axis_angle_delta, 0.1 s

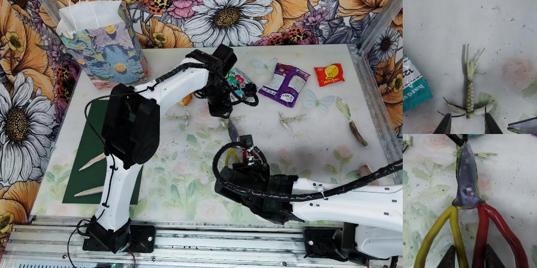R 203 -43 70, 72 11 -69, 16 -99 1, 29. L 391 2 52, 2 -28 -96, -99 -14 2, 34. Camera -20 30 702, 45 7 -89, 3 -100 -6

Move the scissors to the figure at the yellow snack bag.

right position: -2.3 2.6 0.1; rotation: -0.95 -0.32 -0.02 2.2; gripper: 0.0
left position: 1.2 2.1 2.4; rotation: -0.40 -0.47 -0.79 2.0; gripper: 3.4
